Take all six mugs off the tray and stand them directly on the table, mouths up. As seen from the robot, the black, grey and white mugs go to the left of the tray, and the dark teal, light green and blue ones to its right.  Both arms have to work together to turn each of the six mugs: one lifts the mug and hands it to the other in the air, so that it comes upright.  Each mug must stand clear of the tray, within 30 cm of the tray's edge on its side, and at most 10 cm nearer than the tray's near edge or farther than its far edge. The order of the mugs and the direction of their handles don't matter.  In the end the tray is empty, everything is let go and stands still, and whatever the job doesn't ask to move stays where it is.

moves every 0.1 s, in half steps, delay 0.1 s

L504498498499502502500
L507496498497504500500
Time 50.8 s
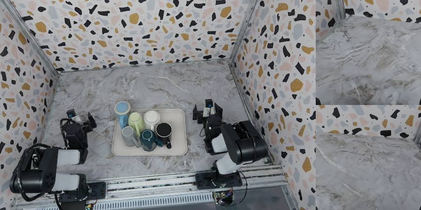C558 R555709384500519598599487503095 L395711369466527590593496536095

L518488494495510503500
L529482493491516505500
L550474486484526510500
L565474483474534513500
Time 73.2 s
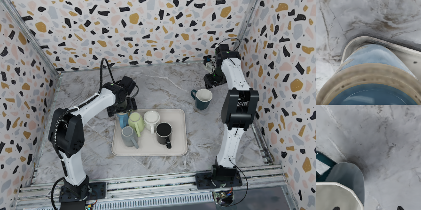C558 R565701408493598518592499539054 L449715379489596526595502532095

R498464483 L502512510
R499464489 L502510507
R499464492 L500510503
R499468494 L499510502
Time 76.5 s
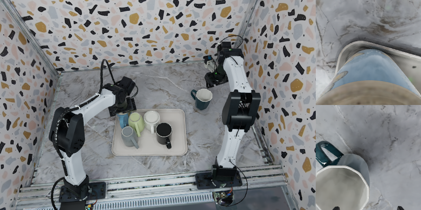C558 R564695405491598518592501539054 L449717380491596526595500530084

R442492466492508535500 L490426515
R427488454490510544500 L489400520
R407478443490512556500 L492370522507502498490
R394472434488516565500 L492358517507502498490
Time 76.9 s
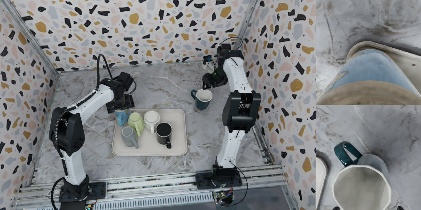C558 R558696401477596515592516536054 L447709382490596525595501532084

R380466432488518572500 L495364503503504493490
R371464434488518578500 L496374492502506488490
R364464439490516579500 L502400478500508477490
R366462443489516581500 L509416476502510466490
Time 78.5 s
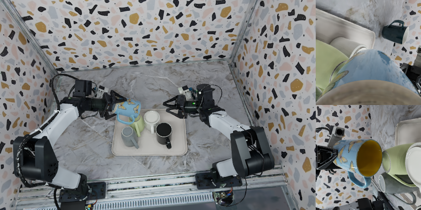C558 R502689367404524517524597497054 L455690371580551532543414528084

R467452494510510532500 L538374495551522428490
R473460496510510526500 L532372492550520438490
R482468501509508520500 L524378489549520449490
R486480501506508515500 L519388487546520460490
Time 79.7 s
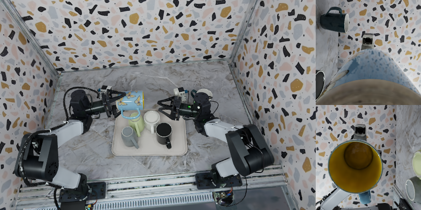C558 R496683365402506521506600499054 L461677370595504531500401511084

L500470497517502498490
L500474500514500499490
L499482502510498500490
L499486502506498499490
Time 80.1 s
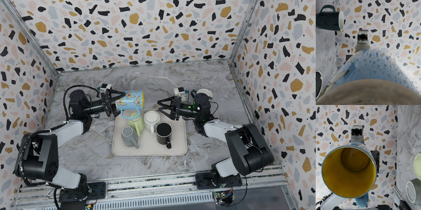C558 R496682365403505522505600501054 L461675370596501529499400505084

L497488503
L499492504
L499496504
L499498504
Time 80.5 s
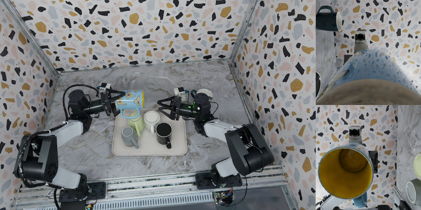C558 R496682365403505522505600501054 L461673369596500529499400503084

L499498504
L499498504
hold
hold
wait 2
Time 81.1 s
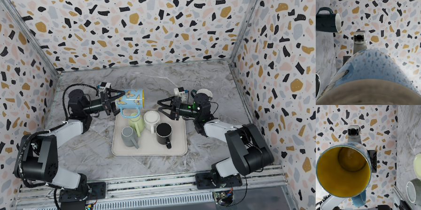C558 R496683365403505522505600501054 L461673370596500529499400502084

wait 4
R492500501
R486500501
R468498508
R453494516
R436488525
R427476533509506502500
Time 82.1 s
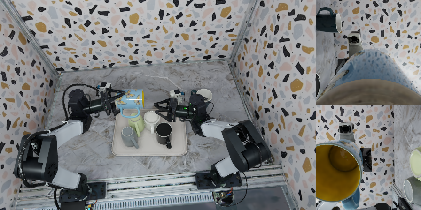C558 R491686364402508520507600497054 L461673370596500530499400503084

R428472535510506503500
R433474536510508503500
R444478534509508505500
R452482531507508503500
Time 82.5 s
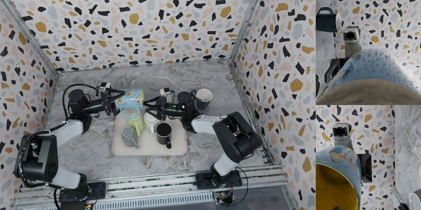C558 R480686367402508519508600498054 L461673370596500530499400503084

R466478526509508505500
R474472523511506506500
R484470520509506508500
R489470517509504508500
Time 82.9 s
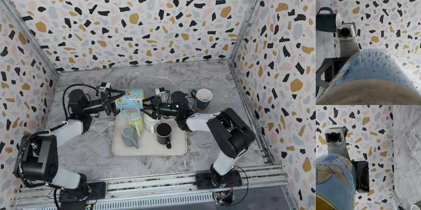C558 R474688369403510521510599497054 L461673370596500530499400503084

R491468514509504508500
R493468512509502508500
R491468511509502508500
R491468511509502508500
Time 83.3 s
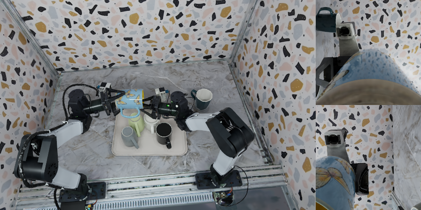C558 R474688369403510521509600497054 L461673370596500530499400503084

R492472509508502506500
R495482506505500504500
R499494504
hold
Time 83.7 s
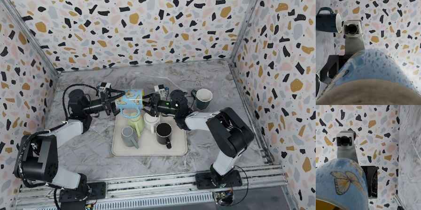C558 R473684371403506522506600501054 L461673370596500530499400503084

hold
hold
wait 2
R503500500500500500460
R501500498500500500460
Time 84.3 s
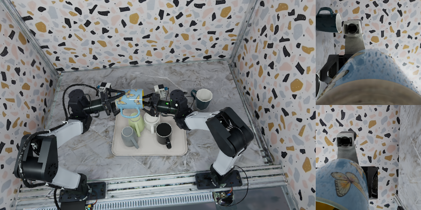C558 R473684371403506522506600501054 L461673370596500530499400503084

R501500498500500500464
R501500498500500500485
R501502498498500499495
R501502498498500499495
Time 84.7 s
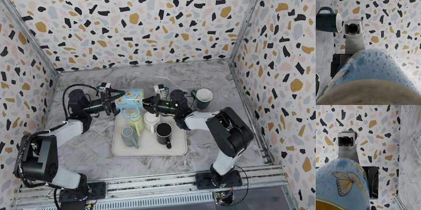C558 R473684371403506522506600501006 L461673370595500530499400504084

R501502498498500499495
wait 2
L501500498502500501514
L501500498502500501512
R511502496 L494500498502500501511
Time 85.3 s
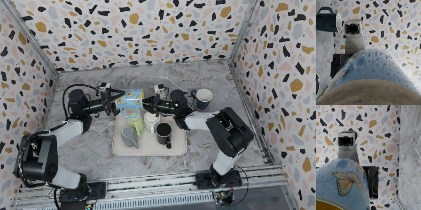C558 R473685371403506522507600501006 L461673370596500530499400503089

R519494495 L485502496
R536494493504498495495 L474502491
R553494492505498491495 L462502487
R575496494507498482495 L453504485500500503500
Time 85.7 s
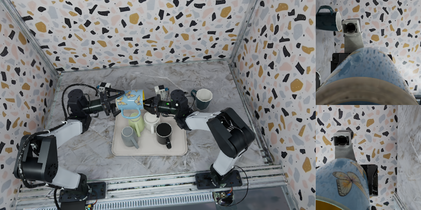C558 R475685370403508521508600500006 L459673369596500529499400502095

R586502492509496476495 L454510481499502504500
R592512492509492466495 L458518479495504509500
R590502488513486464495 L466532478488508511500
R584488486519478461495 L479540481486510514500
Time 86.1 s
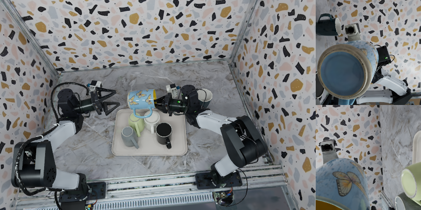C558 R487687372405520524520598497006 L452669368595500531502400494095

R578472489524474458495 L489544481485512516500
R586466490527470455495 L502552481482514519500
R595476482523468449495 L506556479482514522500
R609488477519466441495 L512566479481514526500
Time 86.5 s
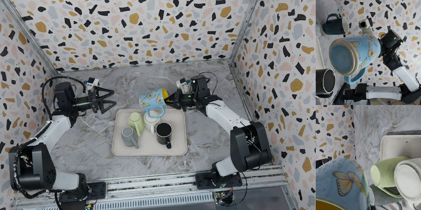C558 R502688375412542522544590502006 L449669368596507528511401489095

R619502478516468433495 L515578479479514532500
R632518480512468425495 L522586476480516543500
R643524479510468418495 L524586473483520550500
R650522480508468414495 L524588470486522558500
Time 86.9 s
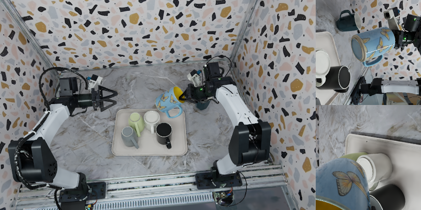C558 R524686377432571520574565517006 L451671369595523523527406481095

R655516484509466412495 L521592468487522564500
R648522489508468417495 L521596465488524572500
R643532492507472421495 L518596465490524576500
R620550494506476433495 L514596467490524579500
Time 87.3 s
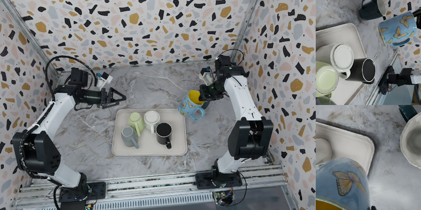C558 R545688378462591519591532528006 L456676369588545517548417471095

R601562499505480443495 L508598468490522582500
R572580499503484458495 L504598470490522585500
R552582503505488471495 L500596472492520586500
R529570508508492483495 L494594472493520585500
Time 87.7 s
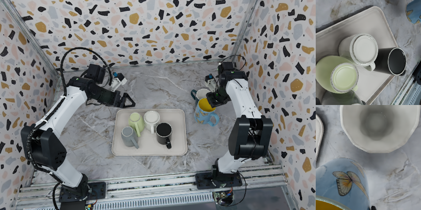C558 R561697377490598517593503537006 L462683369568572513569442457095

R514562514510494490495 L489592473495518586500
R507544516511496496495 L483584473494516580500
R503534515510498498495 L479578475494512575500
R501524511508498499495 L473570476491508565500
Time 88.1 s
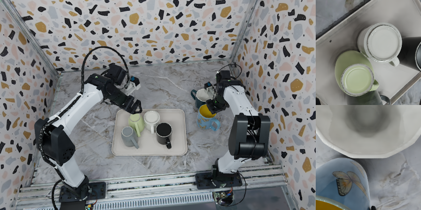C558 R565709376497598517592496540006 L467690368541590513578473444095

R501520508 L470562476490506556500
R499514504 L469554475488504547500
R499508502 L470548473485502537500
R498506499 L471542472485500529500
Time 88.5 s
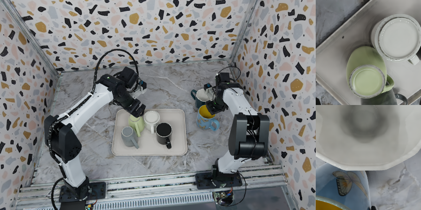C558 R565713378498598521592494540006 L468695369520596517578495438095

R500506497 L474540471481498523500
R498506496 L477540471481498521500
R498506496 L478538470481498518500
R498506496 L480540468479498516500
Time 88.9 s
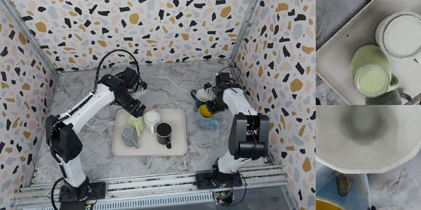C558 R565713378498598521592494540006 L467695369516597518578499438095

R499506494 L483534471481498513500
R499506494 L485526475486498511500
R499506494 L489516481489498507500
R498504496 L493510487495498503500
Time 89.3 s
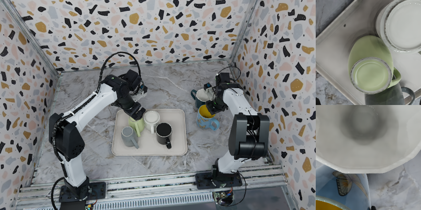C558 R565713378497598522591494540006 L465699367511599513578499438095

R498504496 L495508493
R498504496 L497506497
R499504494
R499504494 L502496504
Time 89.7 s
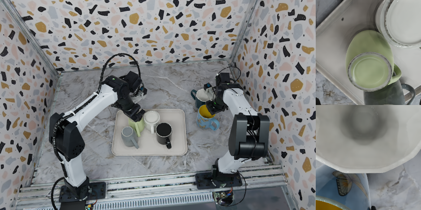C558 R565713378497598522591494540006 L464700365509599510579499438095

R498504496 L502496504
R498504496 L500496503
R500504497 L500496503
R501504496
R501504496
R500504497
R500504497
R500504497
R500504497
R500504497
R500504497
R500504497
R500504497497500500540 L502504501
R500502497497500500540 L503510503
R500498500499500502537 L505528504
R499486507504500501511 L505542504
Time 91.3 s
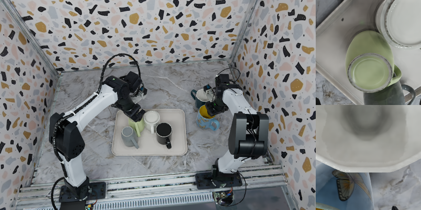C558 R565715377497598518591495540046 L465701365509599510579499438095

R501472508507500501505 L508556506
R501462506507500501500 L511564512
R503434503508500499500 L514566514
R504404501508500499500 L513568516
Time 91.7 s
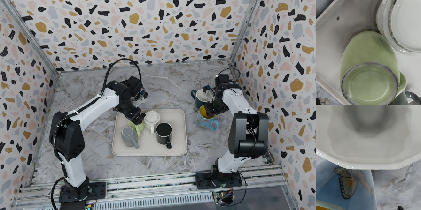C558 R564715376496599517591497540054 L464708365509599510579499438095

R504384498511500499500 L513566516
R505382491508500499500 L513564513
R505408484 L511550512
R505432484 L509540508
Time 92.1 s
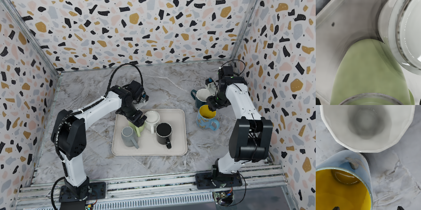C558 R565700377496598520591495541054 L466716367509599511579499438095

R504458485 L506528505
R503470493 L504524501
R504476498 L503524497
R503476503508500499500 L503524497
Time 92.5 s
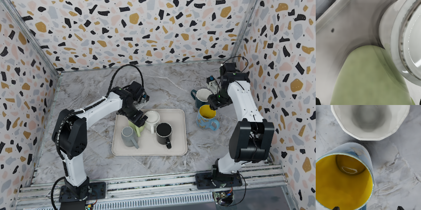C558 R565697375496598518591496541054 L466718368510599512579499438095

R503476505508500499500 L501524496495500503500
R504476508508502499500 L501518496
R504476508508502499500 L501512496
R503482505508500499500 L501504498
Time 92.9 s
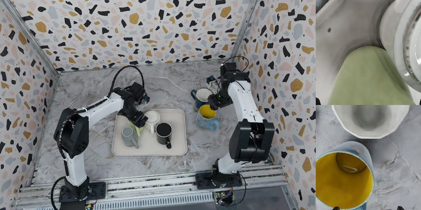C558 R565695374496598518591496541054 L466720368509599510579499438095

R502490501 L501500498
hold
hold
R500506500
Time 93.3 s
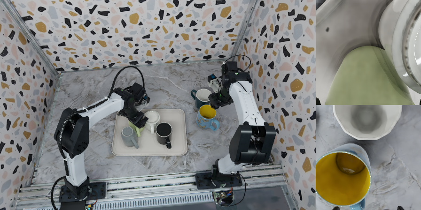C558 R565693375497598521591494540054 L467721367509599510579499438095

R500506500
R500504500
R500504500
R500504500
R500504500
R502504501
R500504500
R500504500
R500504500
R500504500
R500504500
R500504500
R500504500
R500504500 L500498500500500500460
R500504500 L500498500500500500460
L502498501500500500460
R501502498 L500498503500500500460
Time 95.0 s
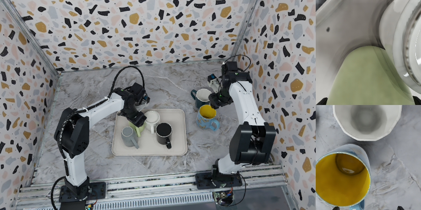C558 R565693375497598521591494541054 L466721367509599510579499438076

R496500499497502503500 L502494504500500500460
R491500498498502506500 L501490506501500498460
R477498497496504515500 L500474510
R464492494495504522500 L500458516
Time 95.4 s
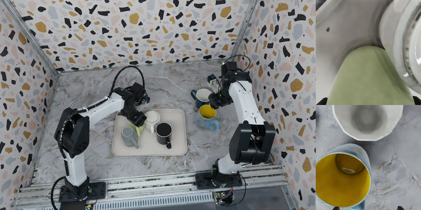C558 R565694375496598520591495541054 L466721367509599510579499438076

R445488492492506535500 L499428520
R434482490490508544500 L500402523
R415476490487512554500 L496378520
R402468490488512562500 L493366515
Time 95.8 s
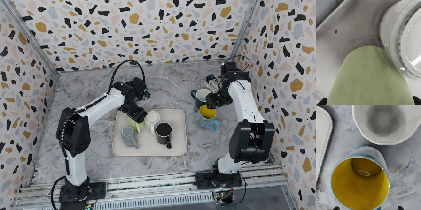C558 R559695374483597517592509538054 L467712370508599510579500439076

R386464488486514571500 L491370505498498493490
R378460486485514576500 L488380493493498489490
R372462484481514580500 L484402482485494477490
R371464481480512582500 L483420476480490468490
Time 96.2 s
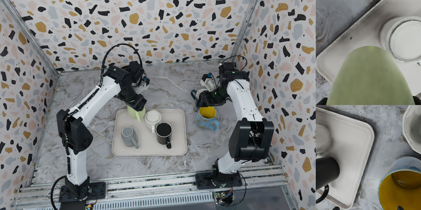C558 R547692373459590514588535532054 L469694374512598514580499440076

R375462483480514582500 L487440474476484450490
R376454487484514580500 L496448476475480436490
R384446491488514578500 L505450478476474421490
R390438496494512575500 L514436480482472408490
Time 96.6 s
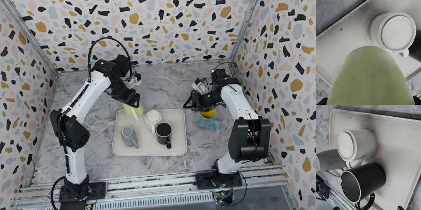C558 R528694369429570507570570517054 L464688372530596501583475451076

R402434500496512569500 L524426486488470400490
R409434504496510566500 L531418494492470396490
R421436505498508560500 L534416499495470395490
R428434506500508557500 L533414504495470395490
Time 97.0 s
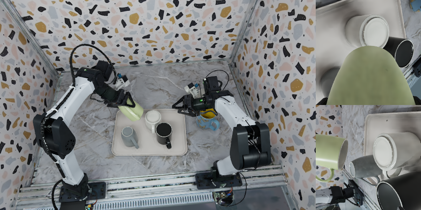C558 R514692367412547509548588506054 L462688368563578498575439475076

R436432510503506551500 L530410504498474401490
R440430508505504548500 L526404506503476404490
R446428510509504543500 L522400508506480413490
R451430507510504542500 L517398508510484418490
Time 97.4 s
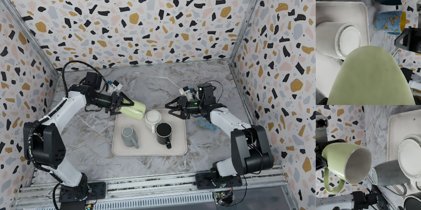C558 R506692366406531512531595499054 L463688367584554506554416496076

R458434504509504536500 L512396510512488428490
R464442507509504533500 L508398506517492434490
R470450509509504528500 L505398504520496444490
R475458508510504523500 L503398500522498451490
